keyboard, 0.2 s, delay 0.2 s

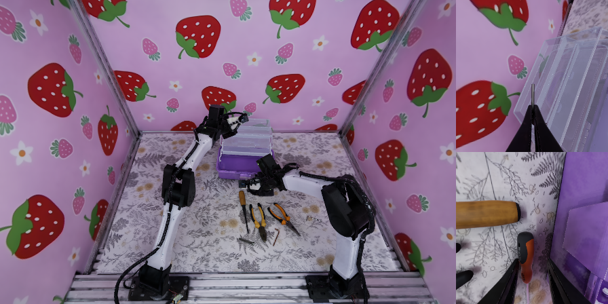R 128 853 502, -27 89 36, -3 -39 92, 43. L 30 709 760, 54 46 70, 34 64 -68, 3. Camera 880, 0 77 64, 100 1 0

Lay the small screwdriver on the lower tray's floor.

R> r1 w1 x43 L> r2 s1 z15
